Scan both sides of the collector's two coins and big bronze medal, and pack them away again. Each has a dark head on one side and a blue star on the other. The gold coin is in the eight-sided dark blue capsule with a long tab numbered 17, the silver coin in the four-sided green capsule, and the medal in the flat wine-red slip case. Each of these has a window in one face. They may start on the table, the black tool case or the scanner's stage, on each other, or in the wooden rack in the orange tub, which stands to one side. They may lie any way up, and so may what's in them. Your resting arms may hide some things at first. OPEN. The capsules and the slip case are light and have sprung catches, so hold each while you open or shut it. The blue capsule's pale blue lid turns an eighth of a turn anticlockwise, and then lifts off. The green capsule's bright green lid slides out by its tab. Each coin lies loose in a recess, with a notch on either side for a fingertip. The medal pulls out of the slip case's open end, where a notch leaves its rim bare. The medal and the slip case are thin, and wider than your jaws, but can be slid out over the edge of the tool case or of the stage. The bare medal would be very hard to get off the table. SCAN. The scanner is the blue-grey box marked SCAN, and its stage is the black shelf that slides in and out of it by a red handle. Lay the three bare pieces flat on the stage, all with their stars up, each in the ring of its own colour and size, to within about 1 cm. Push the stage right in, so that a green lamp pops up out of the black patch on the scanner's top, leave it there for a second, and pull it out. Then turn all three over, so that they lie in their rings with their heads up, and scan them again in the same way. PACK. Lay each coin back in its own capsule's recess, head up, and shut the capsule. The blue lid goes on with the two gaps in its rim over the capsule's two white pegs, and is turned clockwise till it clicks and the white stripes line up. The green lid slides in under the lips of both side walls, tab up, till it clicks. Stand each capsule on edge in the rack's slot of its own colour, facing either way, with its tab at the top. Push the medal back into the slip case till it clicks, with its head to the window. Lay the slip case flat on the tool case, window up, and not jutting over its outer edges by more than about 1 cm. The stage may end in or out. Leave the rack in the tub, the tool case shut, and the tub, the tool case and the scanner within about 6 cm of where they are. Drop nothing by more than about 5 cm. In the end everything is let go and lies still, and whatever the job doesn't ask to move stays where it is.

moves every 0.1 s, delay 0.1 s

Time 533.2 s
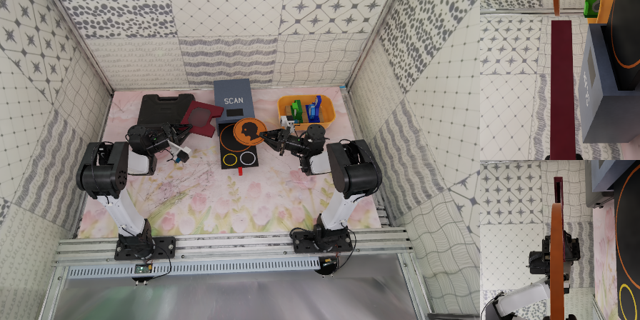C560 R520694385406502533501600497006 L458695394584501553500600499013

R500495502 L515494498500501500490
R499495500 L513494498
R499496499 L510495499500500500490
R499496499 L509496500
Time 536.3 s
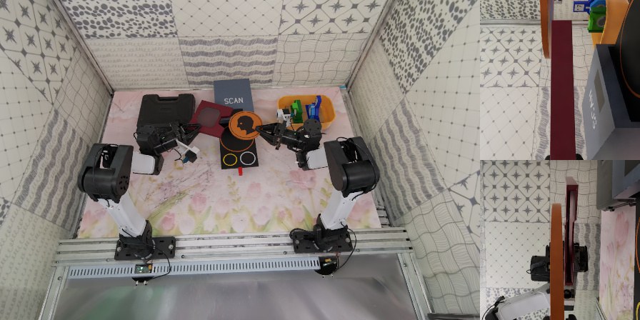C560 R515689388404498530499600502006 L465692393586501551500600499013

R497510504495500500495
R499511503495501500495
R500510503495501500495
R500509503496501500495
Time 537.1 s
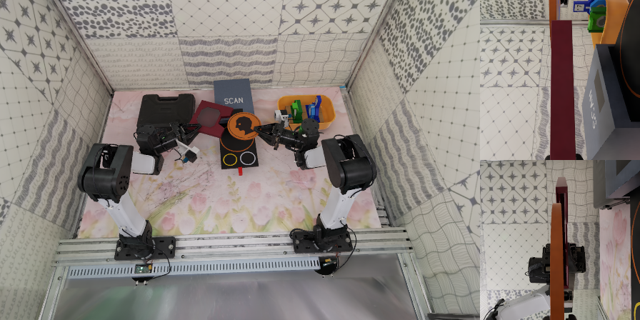C560 R515692389405500530499600498006 L465692393586501551500600499013

hold
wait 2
R498502496500500500495
R496506493499500499495
R494506493
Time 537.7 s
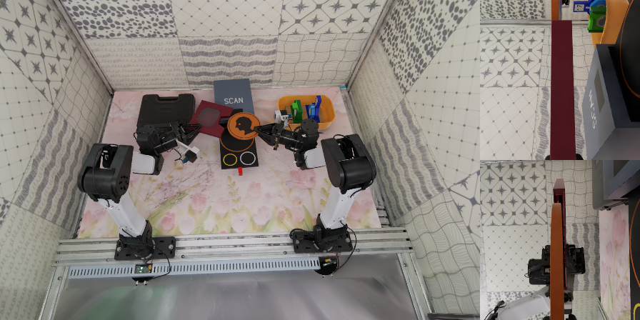C560 R514692389405500530499600498006 L465692393586501551500600499013

R494506493
R494502497500500500495
R494499501501501500495
R494499502
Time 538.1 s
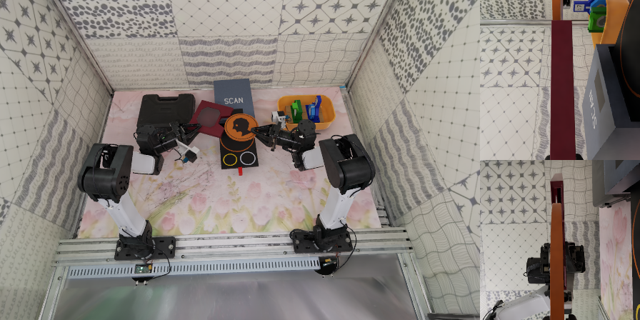C560 R512692388405500530499600497006 L465692393586500551500600499013

R493500503
R492500503
R491500503 L502500498
R493500501 L504500497
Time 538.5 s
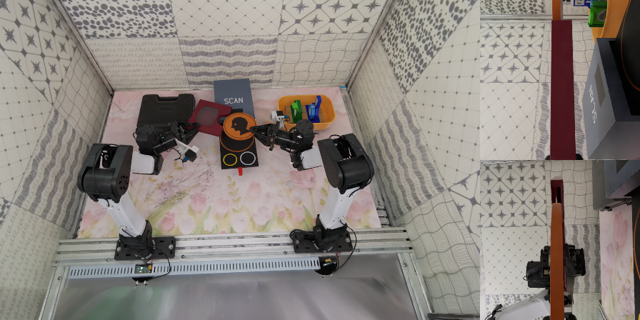C560 R510692389405500532499600497006 L464692394585501553500600499013

R494499500 L505500496500503500490
R495499498 L505500495500504500490
R495499498 L505500495500503500490
R495499498 L505500495500503500490
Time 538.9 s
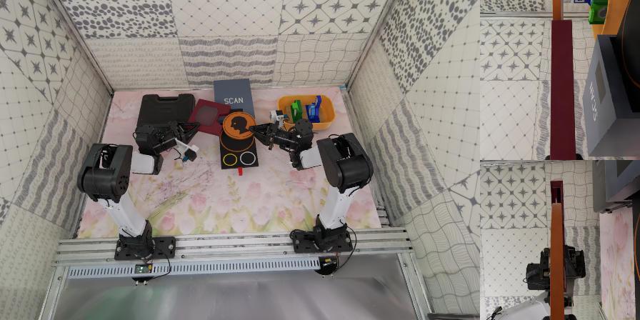C560 R510692390405500532499600497006 L464692394584500554500600500013

R495499498 L505501495500503500490
R495499498 L505501495500503500490
R495500498 L504500495500503500490
R495500498 L504501495500503500490
R495500498 L505501495500503500490
R495500498 L505501495500503500490
R495500498 L504501495500503500490
R495499498503498498495 L504501495500503500490
R495499498506498497495 L505501495500503500490
R495499498507498497495 L505501495500503500490
R495499497507498497495 L505501495500503500490
R495500497502498499495 L505501495500503500490
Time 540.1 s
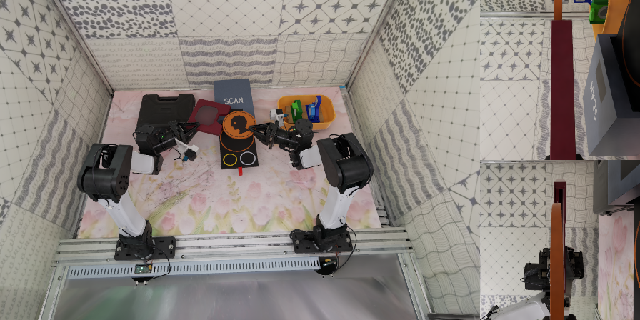C560 R510692390405500532500600502006 L464692394584500554500600500013

R495500496497498501495 L505501495500503500490
R495500496494498502495 L505501495500503500490
R495500496491498503495 L505501495500503500490
R495500496490498503495 L505501495500503500490
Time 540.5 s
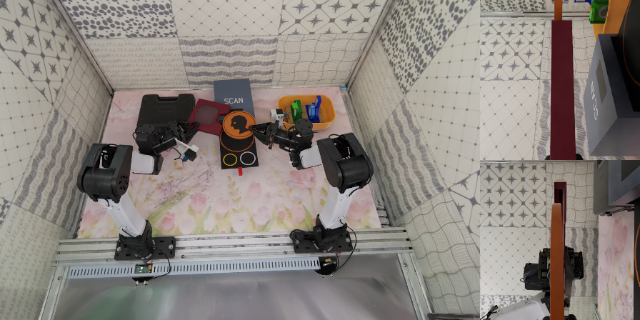C560 R510692390405500532499600500006 L464692394584500554500600500013

R495500496489498504495 L505502495499503500490
R496500496493498502495 L505502495499503500490
R496500496498498501495 L505502495499503500490
R496500496503498499495 L505503495499503500490
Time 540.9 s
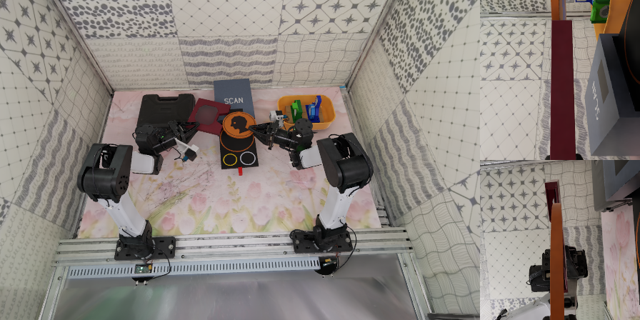C560 R510692390405500532497600493006 L464691394584500554500600501013

R496500496506498498495 L505503495499503500490
R496500496508498497495 L505503495499503500490
R496500496510498496495 L505503495499503500490
R496500496505498498495 L505503495499503500490
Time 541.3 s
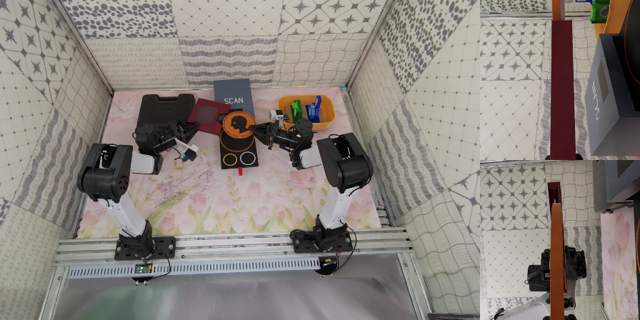C560 R510692390405499532499600498006 L464691394584500554500600501013

R496500496500498500495 L505503495499503500490
R496500496498498500495 L502503497
L496503502
R503501500 L491503507499495500490
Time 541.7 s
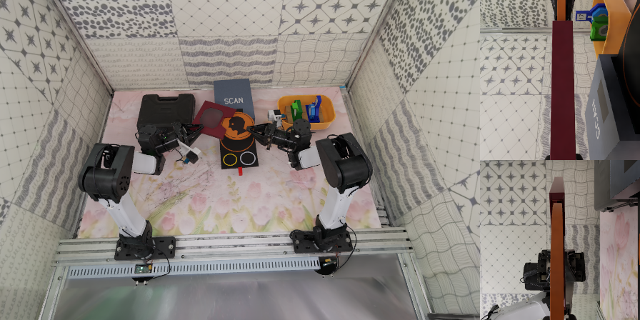C560 R508692389405499531499600500006 L468691391588499547501600500013

R503500501 L491503508499495500490
R503500501 L492503507499495500490
R503500501 L493503507499495500490
R503501500 L493503506500496500490
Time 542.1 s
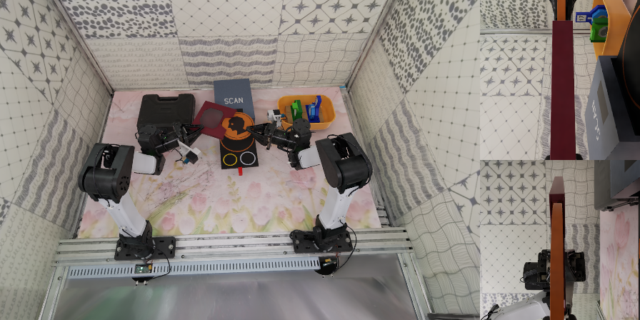C560 R508692389405500530499600499006 L468691391588499547501600500013

R503501500 L494503506500496500490
R502501499 L494503505500496500490
L497501504
R501499499 L498500503
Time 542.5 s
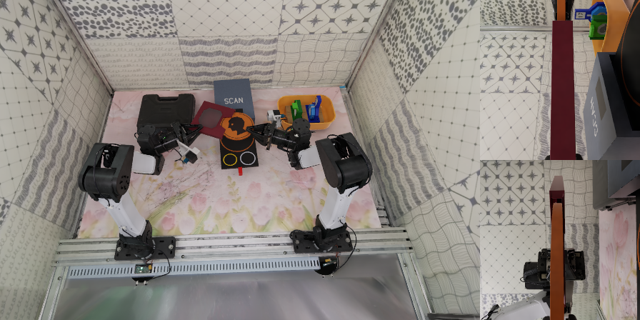C560 R508692389405500530500600498006 L467692391588500548501600499013

R501499499 L498500503
R501499499 L498500503
R501499499 L498500503
R501499499 L498500503
R501499499 L499500503
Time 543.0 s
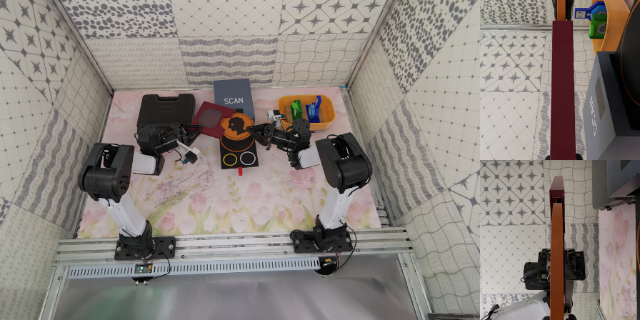C560 R508693389405500530500600498006 L467692391587500549501600499013

R501499499 L499500503
R501499499 L499500503
R501499499 L499500503
L499500502
R501499499 L498500502
R500499498 L498500502
R500499498 L498500502
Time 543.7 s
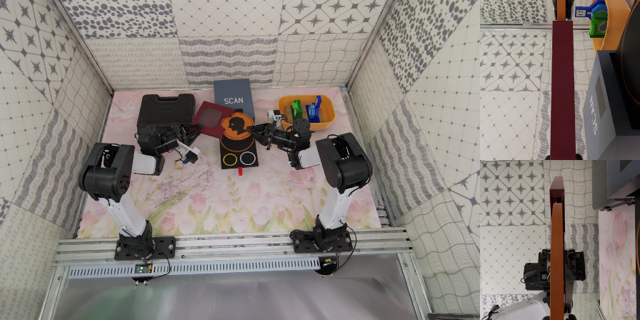C560 R508693389405500531500600498006 L467692392587499549501600499013

R500499498 L499500501
R499499499
R499499499
hold
R491503502
R483507506499499499495
R476507509
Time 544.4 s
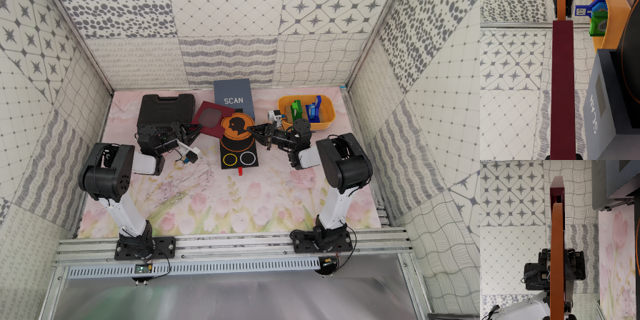C560 R508693389405500531500600498006 L466692392587499550501600499013

R470507512
R466508512498499498495 L503500497
R464508510498499498495 L508501493499505500490
R463508509498498497495 L510501490499507500490
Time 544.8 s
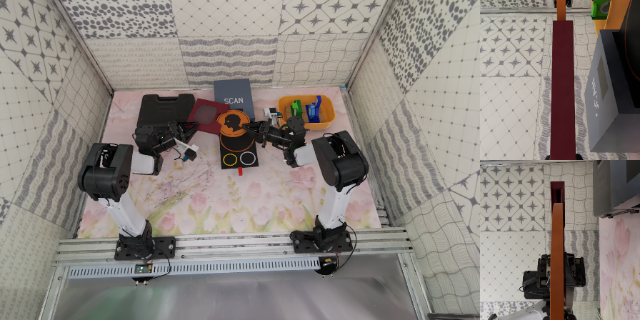C560 R502692393406501534501600499006 L462692395582499557501600500013

R461509508498497497495 L512501488499509500490
R459509507498497497495 L514501486499510500490
R456510505498497498495 L518501484499512501490
R458510502498496498495 L522500481499513501490
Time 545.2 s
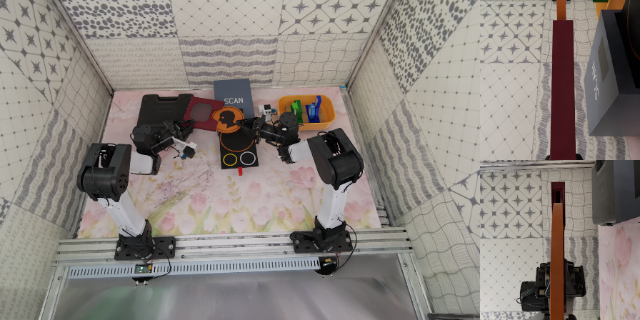C560 R497693398407503537502600498006 L459692398578500562501600499013

R459510498498494498495 L523500480500515501490
R461508495499493499495 L524498479500515500490
R462507494499493499495 L524497478501516500490
R462506494500492499495 L524497479501515500490
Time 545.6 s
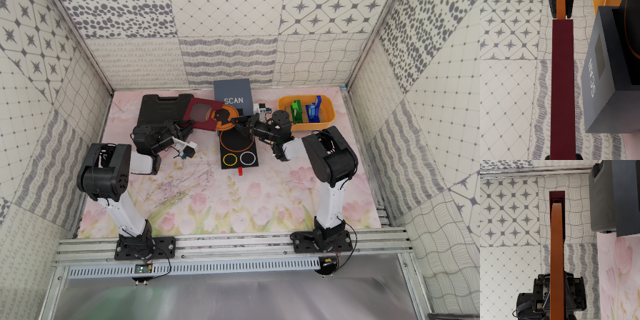C560 R491693399407504537503600496006 L460693397579501561501600498013

R464506494500493499495 L521497480501514500490
R467506496500494499495 L517497483501512500490
R470506498500495499495 L510497487502510500490
R473506499500496499495 L507497490502508500490
